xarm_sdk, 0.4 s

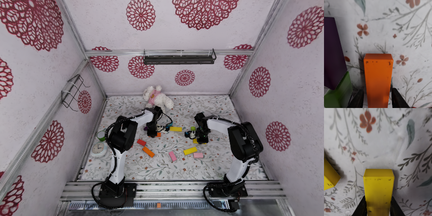R 295 -208 18, 0 -1 -100, 99 -10 0, 29. L 351 123 19, 0 0 -100, -100 0 0, 41. Camera -128 52 887, 64 0 -77, -1 -100 -1
right.set_servo_cartesian([295.3, -207.6, 17.5, 179.7, 0.4, 84.2])
right.set_gripper_position(268)
left.set_servo_cartesian([351.4, 123.1, 19.2, -179.7, 0.3, -90.2])
left.set_gripper_position(370)

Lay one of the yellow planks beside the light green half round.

right.set_servo_cartesian([293.7, -207.8, 46.5, 179.8, 0.4, 84.2])
right.set_gripper_position(205)
left.set_servo_cartesian([349.8, 123.3, 48.7, -179.8, 0.3, -90.1])
left.set_gripper_position(377)
